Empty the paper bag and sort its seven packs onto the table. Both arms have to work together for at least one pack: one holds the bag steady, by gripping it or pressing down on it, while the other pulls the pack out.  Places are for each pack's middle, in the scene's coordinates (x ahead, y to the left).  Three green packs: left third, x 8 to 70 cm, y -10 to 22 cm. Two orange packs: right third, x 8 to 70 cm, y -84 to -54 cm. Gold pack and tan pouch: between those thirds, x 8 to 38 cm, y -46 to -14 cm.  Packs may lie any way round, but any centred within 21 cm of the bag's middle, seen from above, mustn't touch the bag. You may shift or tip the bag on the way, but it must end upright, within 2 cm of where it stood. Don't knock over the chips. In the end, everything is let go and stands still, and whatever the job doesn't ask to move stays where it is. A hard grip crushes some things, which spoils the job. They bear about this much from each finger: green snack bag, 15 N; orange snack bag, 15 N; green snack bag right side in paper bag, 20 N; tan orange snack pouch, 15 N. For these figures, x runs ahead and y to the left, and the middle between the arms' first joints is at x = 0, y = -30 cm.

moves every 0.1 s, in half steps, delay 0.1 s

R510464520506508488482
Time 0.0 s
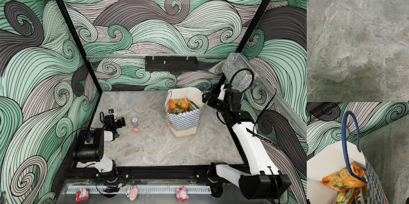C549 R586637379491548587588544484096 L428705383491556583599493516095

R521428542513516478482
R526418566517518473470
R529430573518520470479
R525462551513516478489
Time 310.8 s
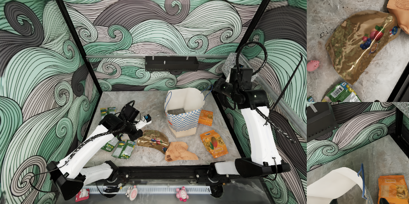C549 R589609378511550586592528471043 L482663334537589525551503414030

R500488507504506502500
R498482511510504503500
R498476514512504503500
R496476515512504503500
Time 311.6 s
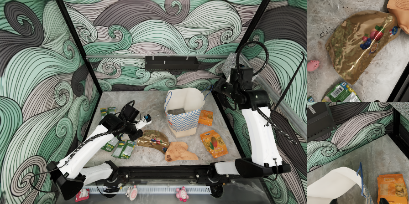C549 R590608377513550586591529469043 L482663334537589525551503414030

R500498503
hold
hold
hold
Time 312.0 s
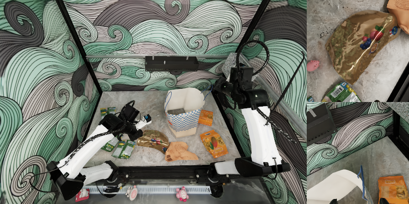C549 R590607378514549586590529469043 L482663334537589525551503414030

hold
hold
hold
hold
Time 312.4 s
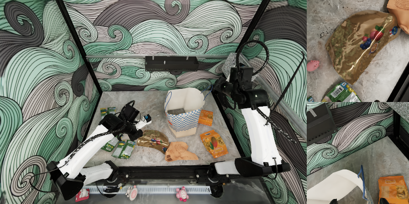C549 R589607378514549586590529469043 L482663334537589525551503414030

hold
hold
hold
hold
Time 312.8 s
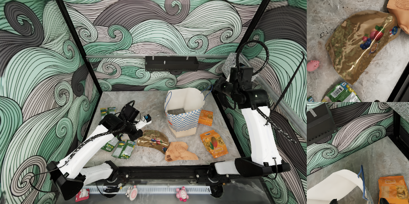C549 R589607378514549586590529469043 L482663334537589525551503414030

hold
hold
hold
hold
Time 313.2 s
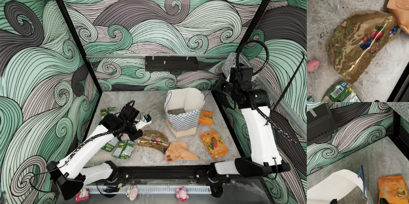C549 R589607378514549586590529469043 L482663334537589525551503414030

done
